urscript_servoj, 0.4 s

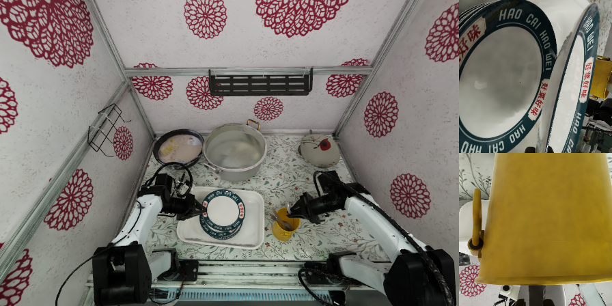R joints 8 69 46 -62 -49 103, 175 -153 143, -1 75 -66, -100 1 3, 10. L joints 6 68 42 -60 52 -7, 188 190 136, 12 -78 -61, 11 -60 79, 4. Camera -122 61 857, 64 3 -76, 2 -100 -2
servoj([0.1328, 1.1977, 0.8057, -1.0769, -0.8474, 1.8000]) # right
rq_move(229) # right
servoj([0.1020, 1.1814, 0.7313, -1.0524, 0.9113, -0.1247]) # left
rq_move(243) # left

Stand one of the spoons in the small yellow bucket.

servoj([0.1424, 1.1851, 0.7841, -1.0742, -0.8600, 1.8105]) # right
rq_move(255) # right
rq_move(255) # left
